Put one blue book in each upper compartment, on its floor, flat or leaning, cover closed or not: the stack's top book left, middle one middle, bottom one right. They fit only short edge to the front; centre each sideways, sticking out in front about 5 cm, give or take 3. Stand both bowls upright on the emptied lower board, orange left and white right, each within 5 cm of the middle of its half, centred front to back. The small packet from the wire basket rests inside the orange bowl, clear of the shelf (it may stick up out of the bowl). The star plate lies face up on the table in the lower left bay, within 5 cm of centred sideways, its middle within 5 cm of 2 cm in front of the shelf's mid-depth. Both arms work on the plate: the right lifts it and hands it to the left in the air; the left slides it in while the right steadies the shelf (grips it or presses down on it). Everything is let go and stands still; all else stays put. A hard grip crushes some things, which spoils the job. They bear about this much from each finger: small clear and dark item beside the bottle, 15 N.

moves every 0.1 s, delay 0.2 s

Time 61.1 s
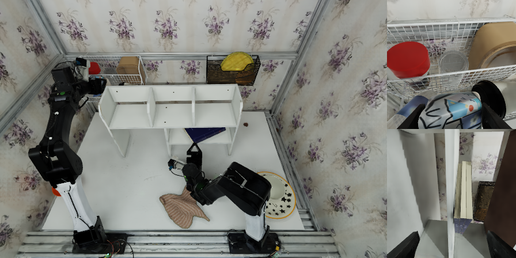C549 R503685377505510599498400510080 L390632439517531593599498483063

L499503498
L499502499
hold
hold
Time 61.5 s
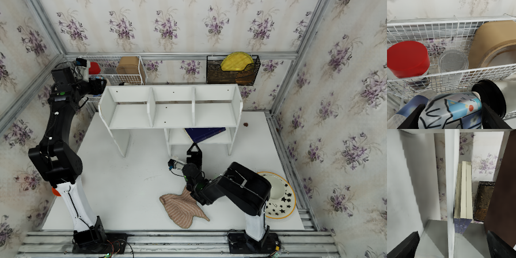C549 R503685377505510599498400510080 L390632439517532593598498483063

hold
hold
hold
hold
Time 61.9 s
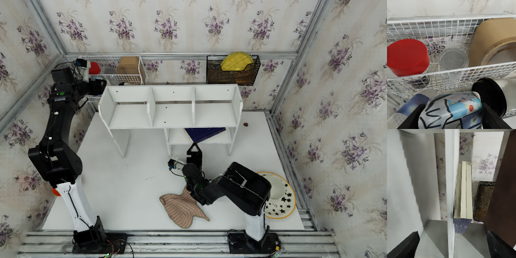C549 R503685377505510599498400510080 L390633439517533593598498482063

hold
R502499513 L498501486498501501500
R504498526500498500500 L495504471495502501500
R503497530 L495505466494502501500
R503500532 L494506462492502502500
R500504529499498499500 L496512462489503503500
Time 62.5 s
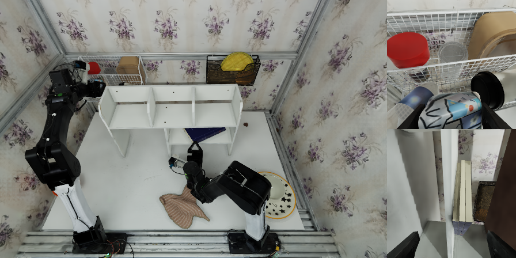C549 R504685381505509599499400509080 L389634434518536592598498482063

R500507531 L496522459485504503500
R500506523499499498500 L498524470486503502500
R499505513 L497527468484504503500
R496503505 L497528465481505505500
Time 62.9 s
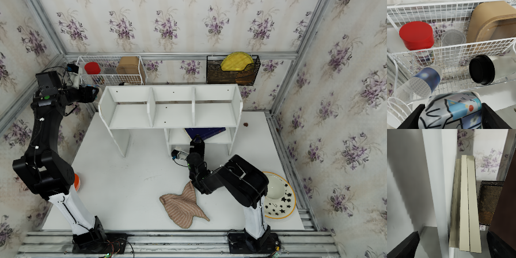C549 R506685389506509599500400509080 L386632423517541589598500481063

R496502503 L496527463481505505500
R496502503 L494522459481505508500
R496502502 L494518456481506509500
R497502502 L495513462485505509500
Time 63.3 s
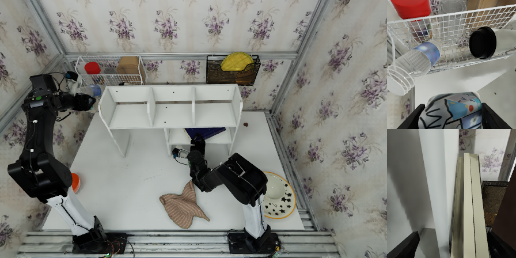C549 R507686392506510599499400510080 L383640412518557580597501478063

R499502501 L493515460483505510500
L490520458481505511500
L492518466484504509500
L490523465482504510500
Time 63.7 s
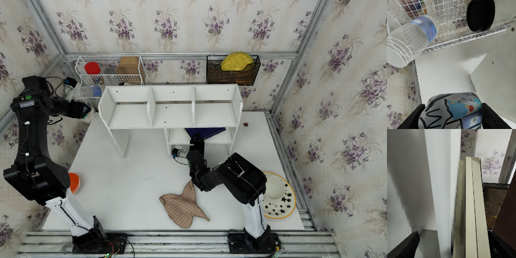C549 R506686393505510599498401510080 L380642401516569570596506472063

L489527462480505512500
L491521469483504510500
L489522466482504511500
L487524463481505512500
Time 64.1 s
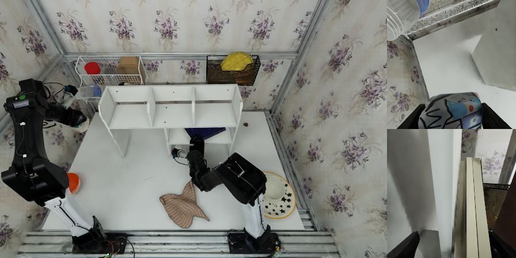C549 R506686393504510599497401510080 L377647392511580559594511466063

L490521469484504509500
L489525465482504510500
L489530462479504510500
L491528468481503508500
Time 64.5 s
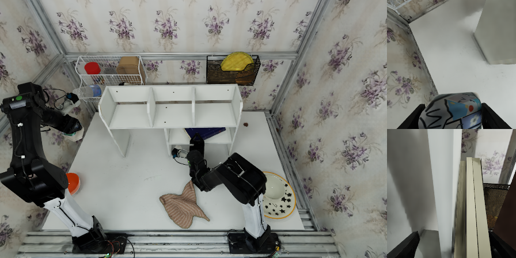C549 R506686393504510599497401510080 L373651384505588548591517461063

L488529466480503509500
L487531463479504510500
L489527467482503508500
L488528466482503509500
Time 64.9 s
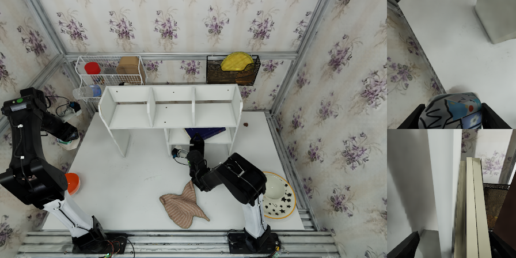C549 R506686393504510599497401510080 L370657376498594535587519455063

L485530466482504510500
L487529468483503510500
L484531470484503510500
L483533471484503510500
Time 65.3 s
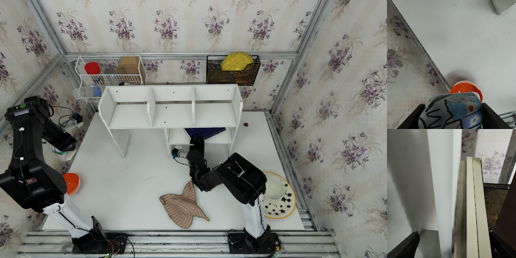C549 R506686393505510599497401510080 L367665367490597520584519449063

L481536469484503510500
L483537468485503508500
L484538468485503507500
L487538468486503506500
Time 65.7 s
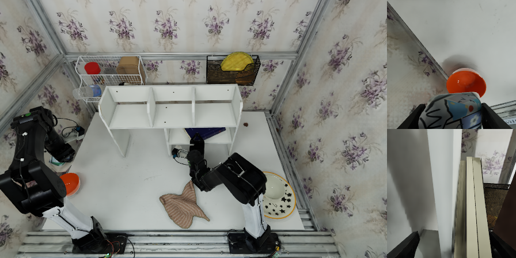C549 R506686393505510599497401510080 L363674359483598508581518444063

L490528476489503505500
L491528480491502504500
L491526484492502503500
L492528483492501503500
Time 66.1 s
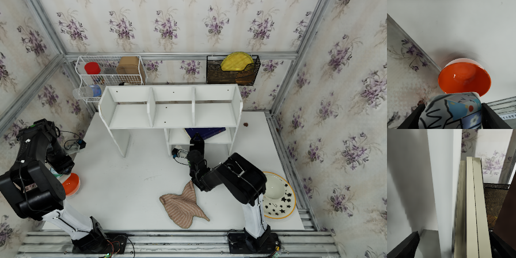C549 R506686393505510599497401510080 L360684351479598499579516440063

L494525484492501502500
L496522486493501501500
L497520487494501500500
L499519488494500499500
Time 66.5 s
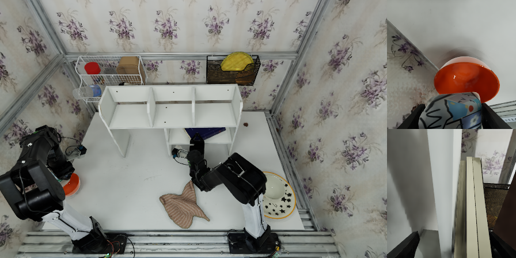C549 R506686393505510599497401510080 L357691348476597496577517439063

L500518488494500499500
L501516488493500499500
L502517487493500498500
L503518486493500498500
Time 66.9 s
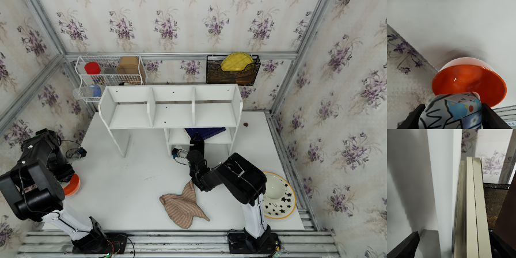C549 R506686393505510599497401510080 L356694348476597496577517438063

L503518486493500498500
L503515487493500498500
L503511489493500498500
L503510489493499498500
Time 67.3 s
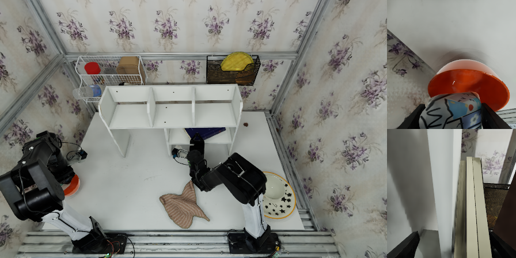C549 R506686393505510599497401510080 L355697347475597496576517438063

L504510489493499498500
L504510489493499498500
L504510489493499498500
L505509491494500497500
L504507493495500498500
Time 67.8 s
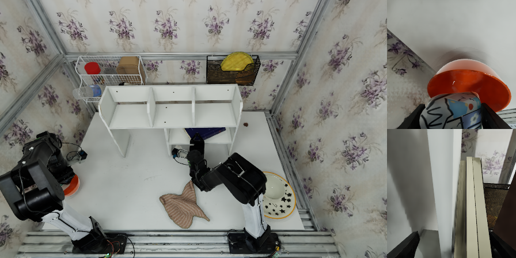C549 R506686393505510599497401510080 L355697346475597495576517438063

L503504496497500499500
L501501498
hold
hold
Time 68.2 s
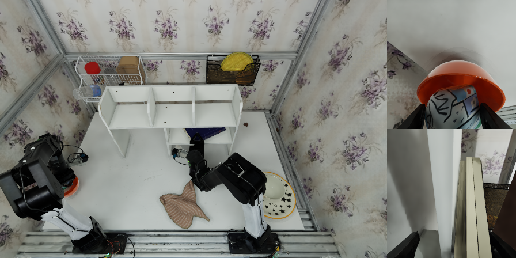C549 R506686393505510599497401510080 L356699344477597491577512437062

hold
hold
hold
hold
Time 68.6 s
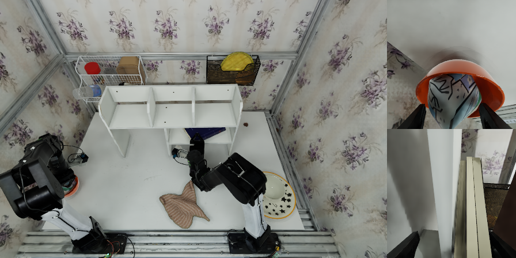C549 R506686393505510599497401510080 L356699344477597490577512437062

hold
L500500501501499500512
L500500501501500499512
L500500501501500499507
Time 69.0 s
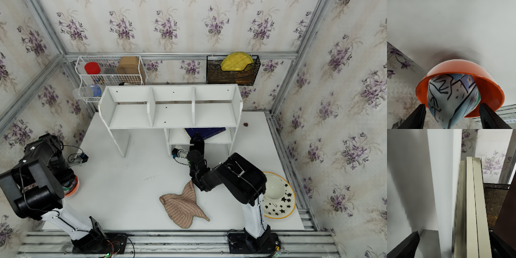C549 R506686393505510599497401510080 L356699344477597490577512437065

hold
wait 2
R500515500 L506489500499500498500
R500530500 L512479499499500497500
R500540500 L515471499498500496500
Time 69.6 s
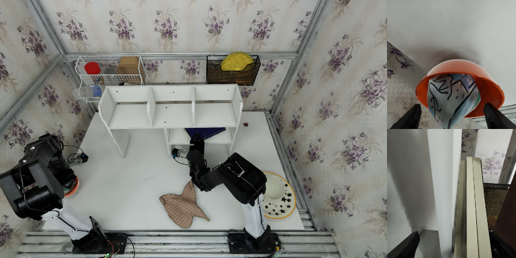C549 R506687393505510599498401510080 L356699343477597490577512437073

R501529499 L516463509505498494500
R502529497496500496500 L519459518512496492500
R503529496493500493500 L518463518514495492500
R504530495491500492500 L519463522518494491500
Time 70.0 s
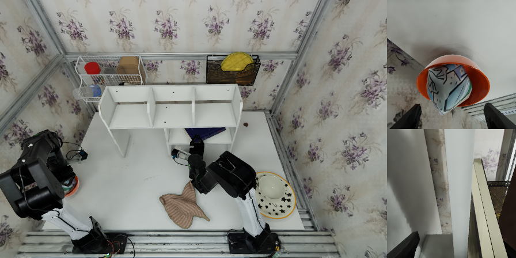C549 R505689394504503600505400502080 L359693344481598489578508438073

R504530495491500491500 L520461526521493490500
R502530487490500491500 L520458531524491490500
R500529480490500491500 L519456533526490489500
R498529473490500491500 L518457532526490489500
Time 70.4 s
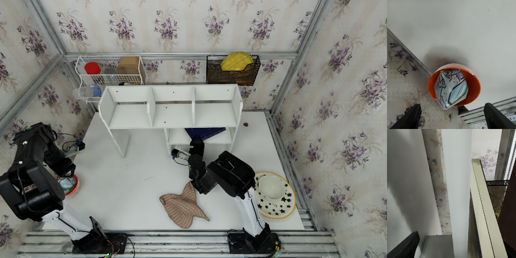C549 R505689394504501600506400501080 L362685350490599503583510444073

R497528469491501491500 L516459532527491488500
R495527466491500491500 L514461532527491488500
R495527466491500491500 L511461533528491489500
R495526466490500491500 L507462534530490490500
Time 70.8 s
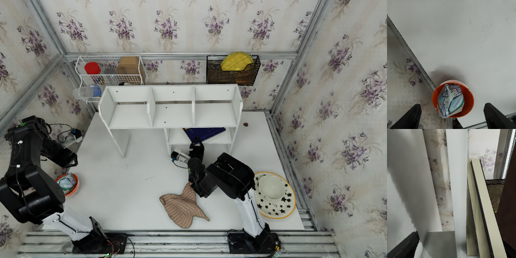C549 R504690389505501600506400501081 L368677358501598522588510454073

R494526466490500491500 L505462534531490490500
R496526473491500490500 L504464533531491490500
R499526481491499490500 L504468531530491490500
R501509490492499490500 L503470529528493491500
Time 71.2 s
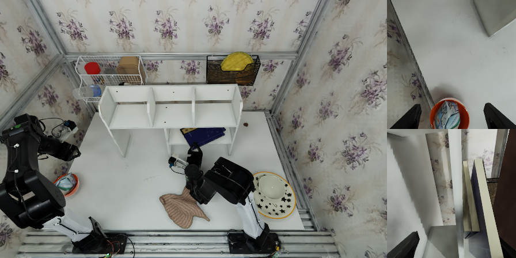C549 R502690382506502600507400501081 L370670366508590543594508466073

R503494495492498490500 L502470527526493492500
R503480498492499490500 L500468526525494494500
R499471500498506493500 L501466526526494494500
R493464501504512496500 L501465527528493493500
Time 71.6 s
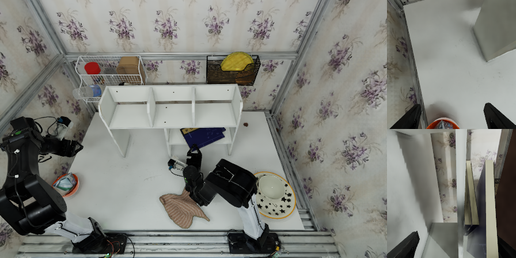C549 R502690379506506600502400506081 L371668371512579560597503476073

R493468502507512499500 L501462527530492493500
R496475500506509500500 L500459528532492493500
R503487498503506500500 L499456529533491493500
R503488499503504501500 L500454529533491493500
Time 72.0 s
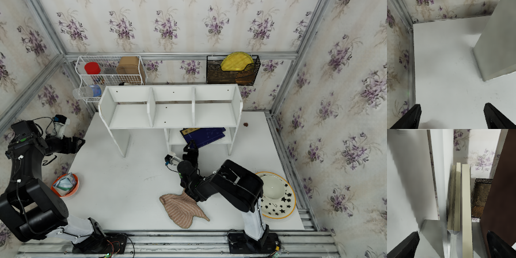C549 R500683381513505599497400506080 L372666377513565574599497485073

R501486499503502502500 L500452528533492493500
R500486499503502502500 L502450527533492494500
R499486499503501503500 L504449526533492494500
R498487499503500503500 L504449524533492494500
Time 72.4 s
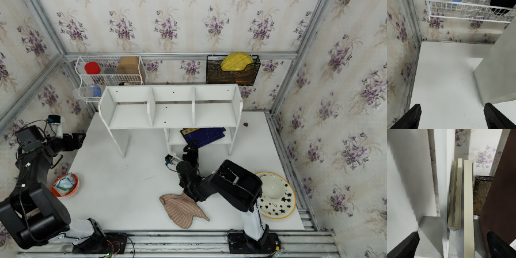C549 R501684380516505599495400506080 L372663382510549586599488495073

R498488499503500503500 L501449523533491494500
R498489499503500503500 L498449521533490494500
R499491500502500503500 L496451522533490494500
R499493500 L495455522533489493500
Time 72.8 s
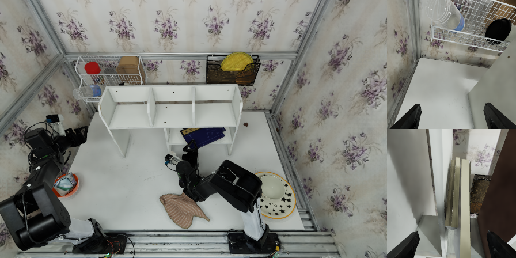C549 R501683380517504598495400505080 L374659389506527596597476501073

R500496500 L494460523532489492500
L493460521533488491500
L491459521534488491500
L490460520534488491500
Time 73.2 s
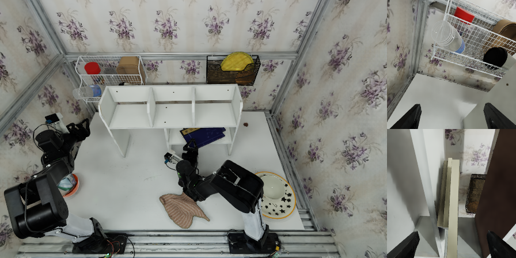C549 R501680380517502599497400503080 L374656397499506600593464503073

L491465520532489490500
R500502500 L492468521530489489500
L492462523531489490500
R500502500 L492457522531490491500
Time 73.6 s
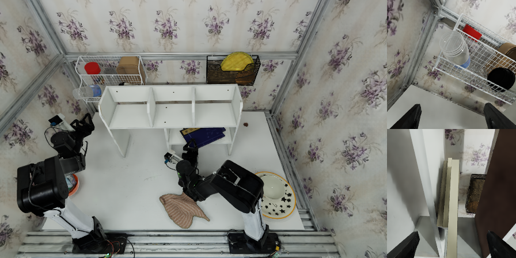C549 R501680380517502599497400503080 L372659406488490599587451505073

L492456515527491494500
R500502500 L492457509523493496500
L494460506519494498500
L496464506516496499500
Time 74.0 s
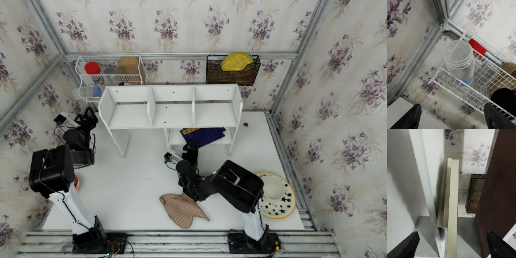C549 R501680380517502599498400503080 L371658415479477595581442504073

L499471506513497500500
L500475506511498500500
L501476506510499500500
L501476506510499501500
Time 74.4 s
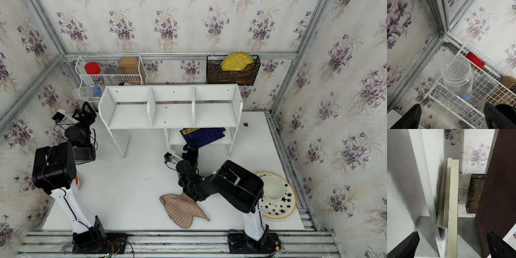C549 R501680380517502599498400503080 L369653418474469591579439502073

L502477506510499501500
L502480504509499501500
L503481501508499501500
L503481499508499501500
